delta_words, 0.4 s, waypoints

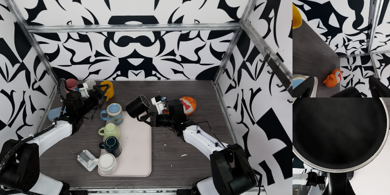R -14 712 433, -89 35 29, 44 80 40, 15. L -207 661 560, 55 17 81, 30 -95 -1, 93. Camera 897, 0 78 62, 100 0 0

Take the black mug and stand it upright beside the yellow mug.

R left 34 up 41 away 41 tipnear 6 cw 10 tipleft 15 close 15 L right 21 up 11 near 30 tipaway 5 cw 3 tipright 14 open 1
